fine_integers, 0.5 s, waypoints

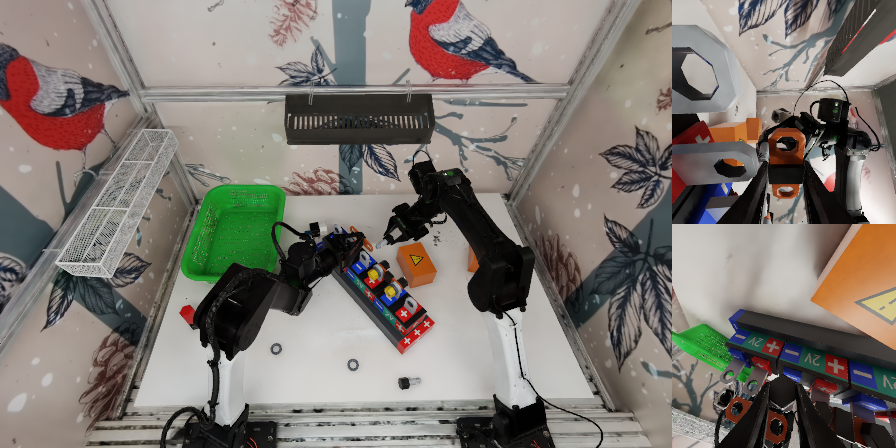R 451 -89 149, 1 52 -85, -76 -55 -35, 24. L 427 4 173, 58 -81 4, -5 1 100, 31. Camera -111 72 887, 64 -1 -77, -2 -100 0
45092,-8854,14942,-23834,10971,2913,2363,42694,364,17321,14864,4540,5207,3136

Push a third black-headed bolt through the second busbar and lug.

45107,-8846,14720,-23858,10947,2917,0,42318,829,14027,15215,4944,4951,0
